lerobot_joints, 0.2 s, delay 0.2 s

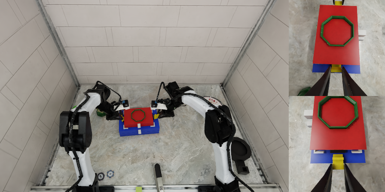R joints 23 127 106 -56 -32 -68, 404 -36 91, -5 56 -83, 100 8 0, 26. L joints 0 113 87 -60 35 80, 384 194 109, 5 -58 -81, -99 -11 2, 26. Camera -122 66 886, 65 -1 -76, -1 -100 1
{"right_j1.pos": 23.2, "right_j2.pos": 126.9, "right_j3.pos": 105.7, "right_j4.pos": -56.0, "right_j5.pos": -32.2, "right_j6.pos": -67.5, "right_grip.pos": 29, "left_j1.pos": -0.5, "left_j2.pos": 112.6, "left_j3.pos": 87.4, "left_j4.pos": -59.8, "left_j5.pos": 35.3, "left_j6.pos": 80.2, "left_grip.pos": 29}

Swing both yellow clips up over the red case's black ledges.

{"right_j1.pos": 24.0, "right_j2.pos": 127.4, "right_j3.pos": 108.2, "right_j4.pos": -57.7, "right_j5.pos": -32.3, "right_j6.pos": -66.5, "right_grip.pos": 27, "left_j1.pos": -1.8, "left_j2.pos": 112.5, "left_j3.pos": 86.8, "left_j4.pos": -58.7, "left_j5.pos": 34.3, "left_j6.pos": 79.9, "left_grip.pos": 27}
